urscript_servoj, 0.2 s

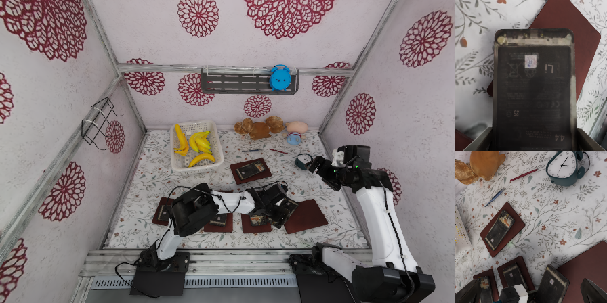R joints -8 64 69 -60 -17 28, 283 -295 252, 60 19 -77, -34 -81 -47, 91. L joints -65 118 78 -13 11 -31, 186 -177 58, 8 -62 -78, -65 -63 43, 73. Camera -135 67 876, 64 -1 -77, 1 -100 2
servoj([-0.1481, 1.1178, 1.2013, -1.0440, -0.2902, 0.4904]) # right
rq_move(1) # right
servoj([-1.1363, 2.0619, 1.3689, -0.2299, 0.1846, -0.5378]) # left
rq_move(52) # left

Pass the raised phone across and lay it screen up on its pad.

servoj([-0.1594, 1.0156, 1.0060, -0.7738, -0.4713, 0.6634]) # right
rq_move(0) # right
servoj([-1.0820, 1.9333, 1.2116, 0.0477, 0.2401, -0.6900]) # left
rq_move(167) # left
